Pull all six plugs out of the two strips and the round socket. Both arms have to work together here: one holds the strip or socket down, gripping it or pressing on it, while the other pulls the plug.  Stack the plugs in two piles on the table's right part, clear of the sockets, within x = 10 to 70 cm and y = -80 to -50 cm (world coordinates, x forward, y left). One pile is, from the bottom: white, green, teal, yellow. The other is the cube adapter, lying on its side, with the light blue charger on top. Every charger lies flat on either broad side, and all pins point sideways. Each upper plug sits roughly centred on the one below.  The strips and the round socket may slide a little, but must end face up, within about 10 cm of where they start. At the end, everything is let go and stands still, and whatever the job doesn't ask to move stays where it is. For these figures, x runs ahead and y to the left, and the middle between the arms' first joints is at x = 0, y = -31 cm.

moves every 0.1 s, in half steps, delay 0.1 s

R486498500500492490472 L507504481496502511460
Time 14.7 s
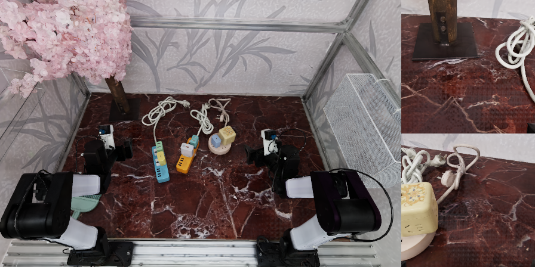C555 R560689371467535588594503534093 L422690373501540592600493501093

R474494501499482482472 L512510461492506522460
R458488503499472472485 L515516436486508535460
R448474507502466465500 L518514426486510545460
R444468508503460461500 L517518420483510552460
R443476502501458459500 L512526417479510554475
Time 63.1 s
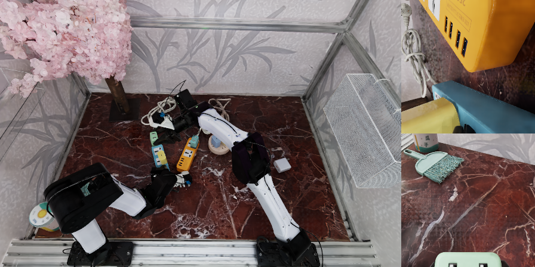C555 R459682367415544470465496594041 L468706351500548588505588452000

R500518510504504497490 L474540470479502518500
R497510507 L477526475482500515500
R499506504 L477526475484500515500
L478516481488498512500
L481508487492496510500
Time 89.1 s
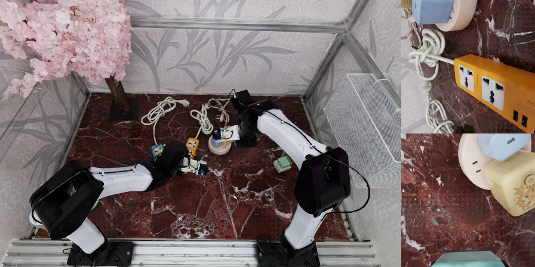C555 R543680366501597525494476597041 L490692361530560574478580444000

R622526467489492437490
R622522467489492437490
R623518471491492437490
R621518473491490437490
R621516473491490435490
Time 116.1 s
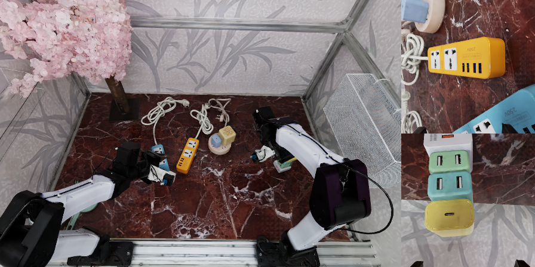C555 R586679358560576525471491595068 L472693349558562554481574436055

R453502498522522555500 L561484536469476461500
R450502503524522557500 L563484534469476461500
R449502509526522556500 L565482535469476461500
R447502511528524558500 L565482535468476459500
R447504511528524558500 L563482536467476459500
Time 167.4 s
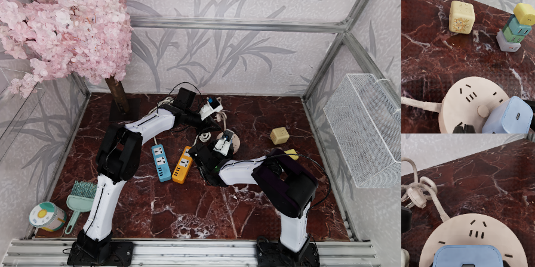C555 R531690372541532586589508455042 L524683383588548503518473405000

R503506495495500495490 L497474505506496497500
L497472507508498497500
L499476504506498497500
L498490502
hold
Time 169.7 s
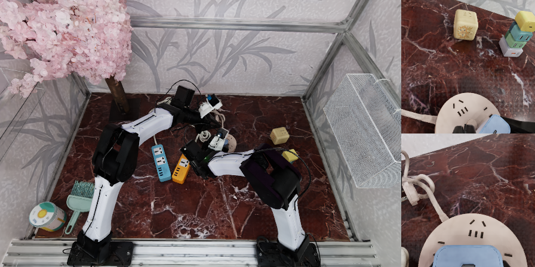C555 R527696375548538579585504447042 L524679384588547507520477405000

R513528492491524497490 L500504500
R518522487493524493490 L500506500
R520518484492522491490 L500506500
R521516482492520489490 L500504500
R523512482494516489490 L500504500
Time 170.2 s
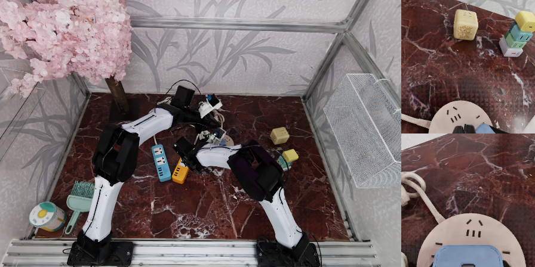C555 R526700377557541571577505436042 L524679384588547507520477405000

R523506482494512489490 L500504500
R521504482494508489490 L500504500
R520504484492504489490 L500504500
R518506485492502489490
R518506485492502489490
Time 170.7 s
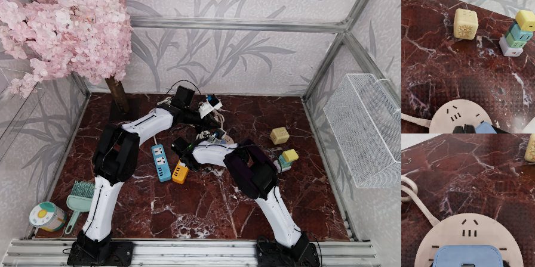C555 R526700377561540568573505432042 L524679384588547507520476405000

R514506487492500491490
R512506490494500491490
R509506492495500495490
R507506493495500495490
R505506495
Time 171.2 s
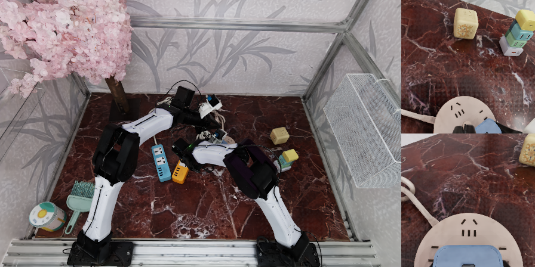C555 R528700376563540567572501431042 L524679384588547506520476405000

R504504497
hold
hold
hold
hold
R498500500500500502517
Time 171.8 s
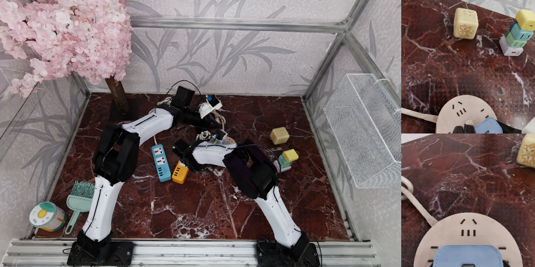C555 R528701375563539567572500431042 L524679384588547506520476405000

R498502500500500502517
R498502500500500502513
R498504498
R498504498
R498504498
R488488488
R476472478
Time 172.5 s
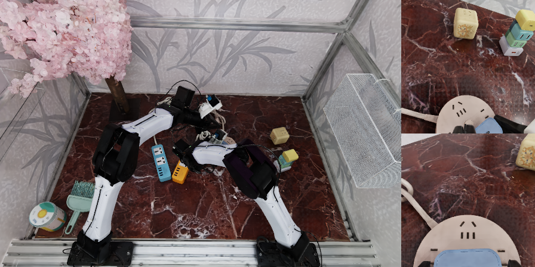C555 R529701375564538567572499431058 L524679384588547506520476405000

R467454463497494507500
R458442457498488513500
R473442462494482525500
R489438471492478538500
R496444490490474548500
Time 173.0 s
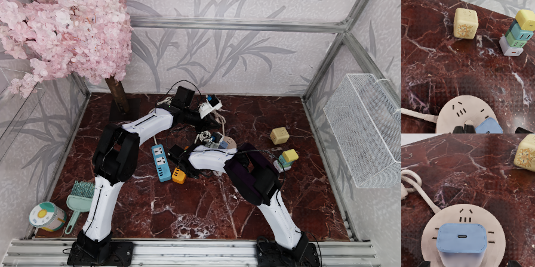C555 R525695367559541570577499436058 L524679384588547506520476405000

R489452508489470553500
R485466521487466553460
R482474525485460553460
R478478526487456553461
R477474528489454555482
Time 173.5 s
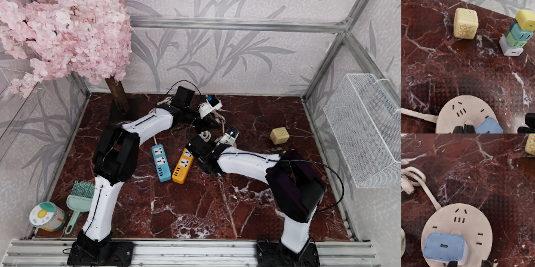C555 R531689366540558571582511445018 L524679384588547506520476405000

R473472531493452554495
R473470533495452556500
R473470531497450555500
R471468529499448555500
R469466530504446556500
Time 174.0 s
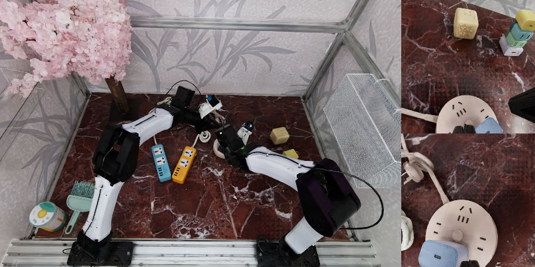C555 R536690369510573568586528457000 L524679384588547506520476405000

R468462528506446556500
R468460528508444556500 L498508486504490501540
R468454526512444557500 L495516470509480503540
R468454524514444556500 L492518455513468504540
R469456522514444556500 L497480460528460499519
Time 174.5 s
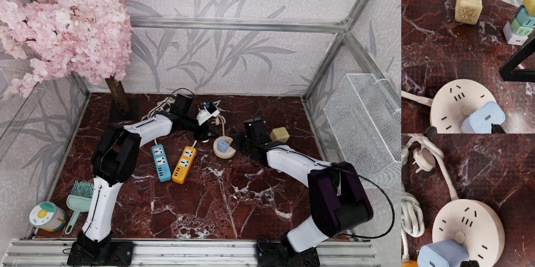C555 R541692372477576561582549470000 L521687381586550507524473407039

R471462521516442556500 L507444470541454493512
R473472519514442554500 L505436483547450490500
R473474519516444554500 L500444490545446488500
R473466519520446555500 L495456493543444489500
R469450522524456545500 L497450509534456488500
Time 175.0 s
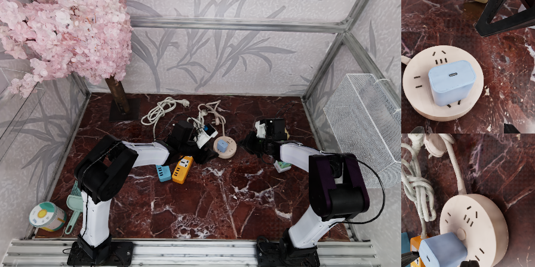C555 R544695374445567549569570482000 L519696366579554530545483412058

R465452522527460538500 L498444513534458488500
R463458523528466532500 L499438516534460486500
R466470524526468530500 L493446505530462487500
R473472519523474526500 L499448504526470487500
R481462520524480520500 L507446515522476488500
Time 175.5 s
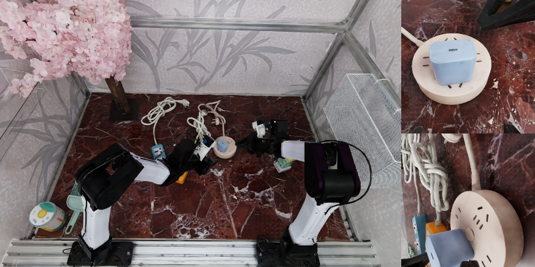C555 R542698376426554539556583492000 L517700361569550553563494423058

R483452519525484516500 L511444527520480486500
R485450521525486514500 L513452528518482489500
R485452519522488512500 L516464524514486489500
R487454519522488510500 L520476521513486492500
R487456519522488510500 L522484521511488494500
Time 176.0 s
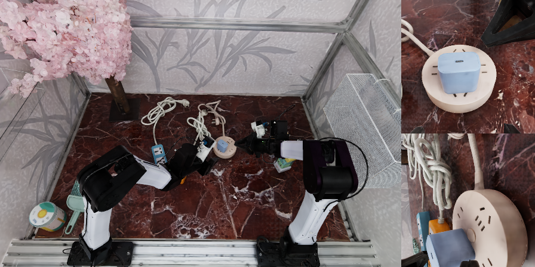C555 R541699376423551538553585494000 L517698363566544561569497427058

R489462516520490509500 L520480519511490494500
R491474508514492508500 L515472518511492494500
R494486501507494505500 L511466516509492492500
R498494498 L513466516509494492500
L513468514509494492500
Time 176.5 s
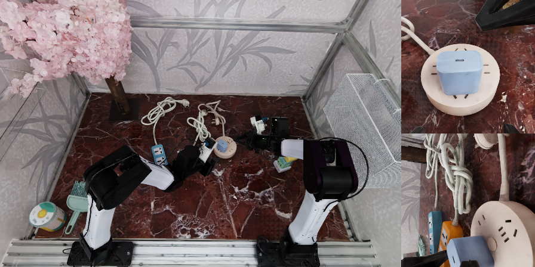C555 R540693378419544539549587505000 L519700363564544563571498429058

L513468514509494494500
L510474510507496495500
L505484505
L500492502
L500496502
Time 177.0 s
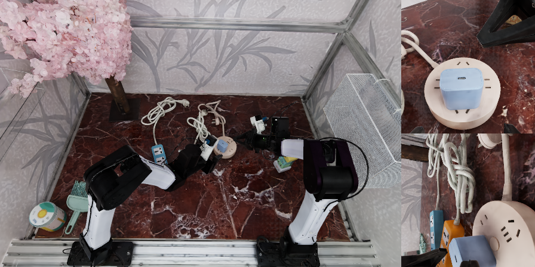C555 R539693378418543538549587506000 L520696365564540566572499431058

hold
hold
hold
hold
hold
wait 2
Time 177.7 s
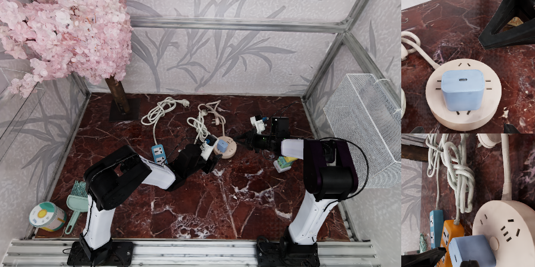C555 R540693378418543538549587505000 L520696365564539566572499431058

hold
R489512504 L508508511500494500500
R477522506 L517516526500488500500
R471532509 L524524534498488500500
R467534508 L520538533496490503500
R469530507 L511542529495494505500
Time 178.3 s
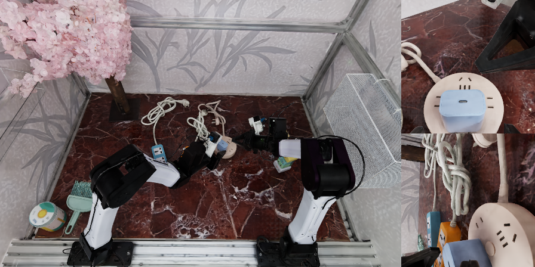C555 R538696379419544538549587505000 L524695370563536569575498433058

R481518505 L501538518495494507500
R484516503 L500534514495496507500
R486516500 L500534512495496507500
R484522499 L501536516495498507500
R483526495 L500540514493498507500
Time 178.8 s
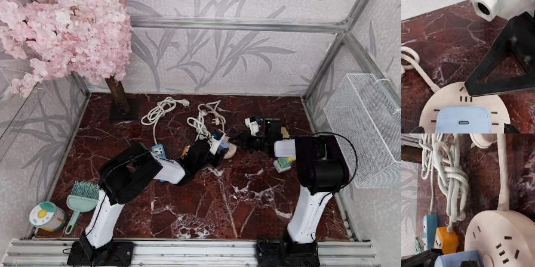C555 R535698380419543539549587506000 L527696373562535570576498434058

R485526495 L500540512493498507500
R485524495 L500540512493498507500
R486520492 L497538509493498507500
R488516492 L493536505493498507500
R490514492 L490534502493498507500
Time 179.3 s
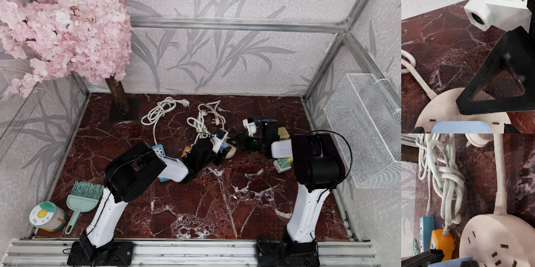C555 R533701381419543539549587506000 L530698375562536570576498434058

R492514491 L490532502495498507500
R492514489 L490532502495498507500
R492516489 L490530502495498505500
R494514489 L490520504
R497508494 L492506503
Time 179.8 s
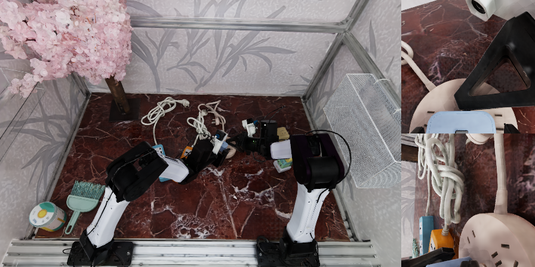C555 R533701381419543539549587506000 L529701375561538570576499435058

L496500503
hold
hold
hold
hold
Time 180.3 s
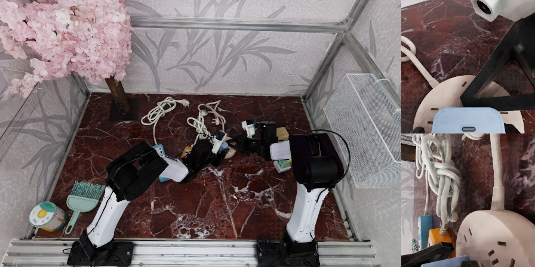C555 R532703380419544539549587505000 L528702376560539570576499435058

R503518495496502499500 L500498498500500500471
R505538493493504495500 L500498498500500500471
R513564483484508491500 L500498498500500500484
R520582476477510486500 L500500498500500500488
R525594469471514483500 L500500498500500500488
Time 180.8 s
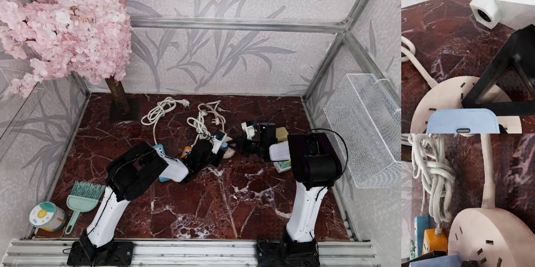C555 R533705380419544539549587504000 L528702376560539570576499435041

R525594469471514483500 L500500498500500500488
R525592467469512483500
R525592467466512481500
R525592467466514481500
R525592467466514481500 L505470503506500497490
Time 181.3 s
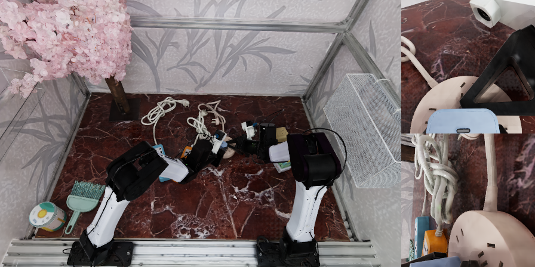C555 R532705380419542540549587507000 L528702376560539570576499435041

R525592467466514481500 L508440509509500492490
R525592467464514482500 L508440509509500492490
R524592465464512482500 L512412512514500487490
R524592465464514482500 L517382517517500483490
R527592467464514482500 L517382517517500483490
R527592467464514482500 L519384517519500480490
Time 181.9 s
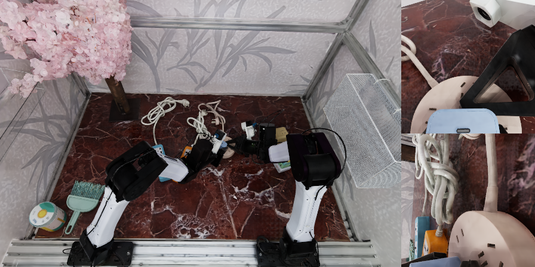C555 R532705380419542540549587507000 L528702376559541570576499436041

R529592469464514482500 L519384517521500478490
R529592467464514482500 L521384517521500478490
R529592467464514482500 L521384517521500478490
R529592467464514482500 L521384517521500478490
R531592468464514482500 L520386519521500478490
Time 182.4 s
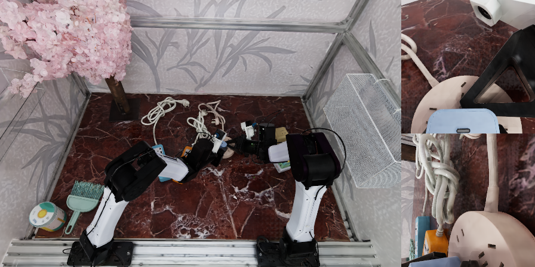C555 R532705380419542540548587508000 L528702376558542570577499436041

R531592466464514480500 L520390519523502478490
R531594466464514480500 L522394519522502476490
R531596466462514480500 L523400516522502476490
R528592465462514482500 L518432511517502483490
R528592465462514482500 L499546494495502507490
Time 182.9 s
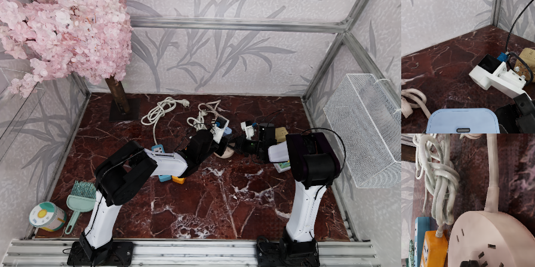C555 R532705380419542541549587508000 L531675380563519575577497436041

R528592465462514482500 L487650486475502529490
R528592465462514482500 L485674486468502536490
R528592465462514482500 L490656488471502531490
R528592465462514482500 L494610491478502524490
R530592464462514482500 L495558495486500515490
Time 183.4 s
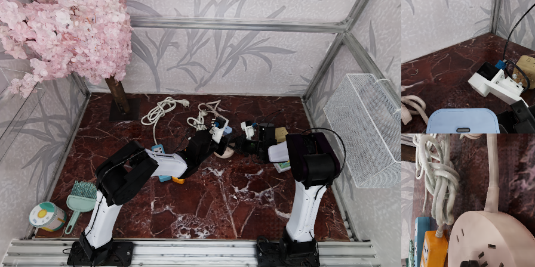C555 R532705380419542541549587508000 L531682379563523574577497436041

R531592466462514482500 L497518496495500507490
R530592464462514482500
R528592465462514482500 L500496500
R528592465462512482500 L500494502
R528592465462514482500 L500494502
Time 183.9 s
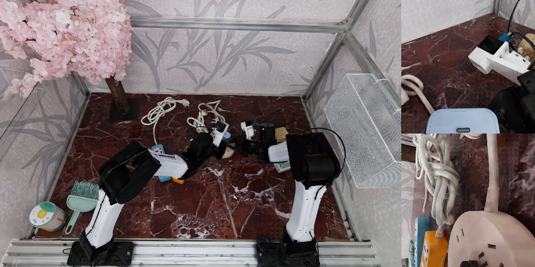C555 R532705380419542541549587508000 L530688378562529573576498436041

R528592465462514482500 L500494502
R528592465462512482500 L500494502
R523570472469510485500 L500494502
R518550477474508488500 L500494502
R515538479478506492500 L500494502
R517538481478506492500 L500494500
R513526483481504493500 L502494500
R512518486483502495500 L502494500
R508512486485502495500 L500494502
R508508486487500496500 L500494502
R506502489489500498500 L500494502
R507496491491500497500 L502494500
R505492493492498499500 L502494500
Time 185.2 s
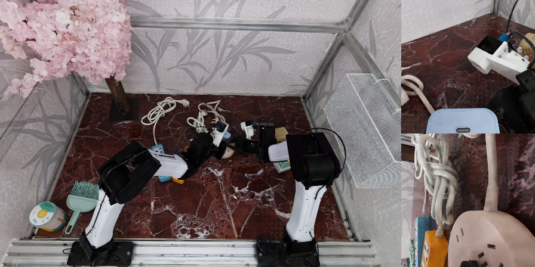C555 R532705380419543540549587507000 L530688378562529573576498436041

R503486495494498499500 L502494500
R503486495 L500494502
R503486495 L500494502
R505486495 L500494502
R503486495 L500496500
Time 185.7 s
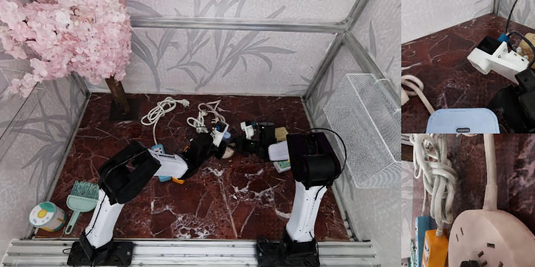C555 R532705380419543539549587505000 L530688378562529573576498436041

R503486495 L502496500
R504486497 L502496500
R504486497 L500494502
R502486502 L500496502
R501486506 L500496502
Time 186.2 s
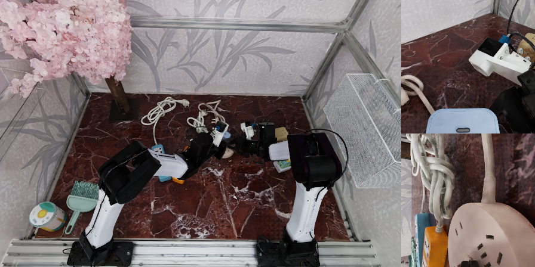C555 R532705379419545537550587502000 L530688378562529573576498436041

R501486508506500501500 L502496500
R502486510507500503500 L500496500
R499488508507500503500 L500496500
R499490506 L500496502
R497490507 L500496500
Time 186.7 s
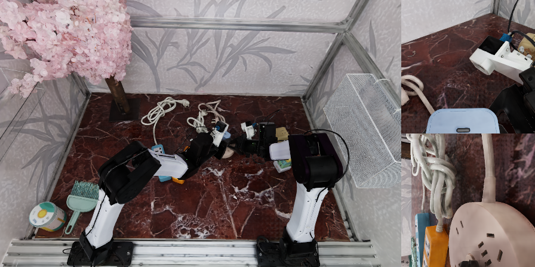C555 R532704379419545537550587503000 L530688378562529573576498436042

R499494504 L502496500
R498496502 L500496500
L500496502
hold
hold
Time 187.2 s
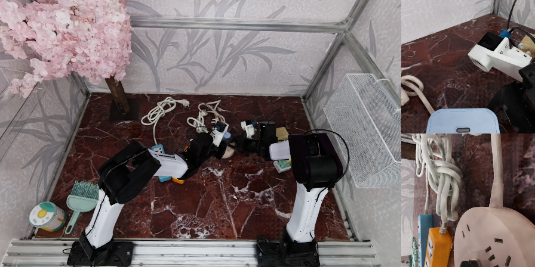C555 R532703380418543538549587506000 L530687378562529573576498436042

hold
hold
hold
R515490493 L497498494502506510490
R530476487 L494500491503514520490
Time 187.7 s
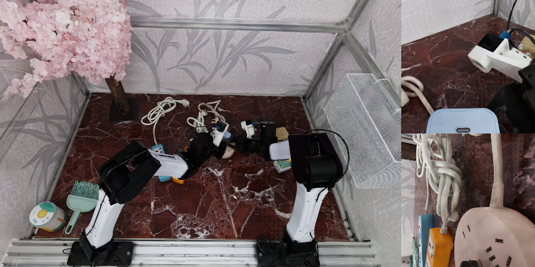C555 R532703380418543538549587505000 L530687378562529573576498435042

R545462480499500496500 L491502483504520532490
R551454469501500492500 L488506478505526540490
R544468462504496479500 L484514476504528546490
R535486457504494467500 L485522474503532550490
R527506459505492457500 L485530470503532552490
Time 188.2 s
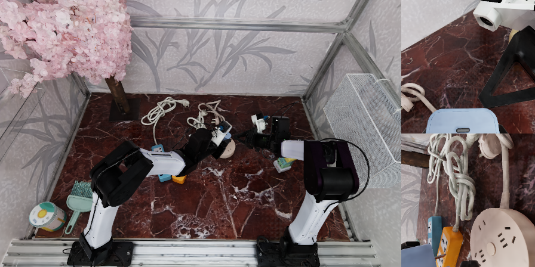C555 R541691379421543543552585510000 L530685376565535567567514427042

R526520463504494451500 L486534468503534554490
R527520471507496448540 L486536464501534555490
R531514478511496445540 L486536464501534555490
R529508481513496445540 L485536462501534553490
R529506483515496445521 L485536458501536553490
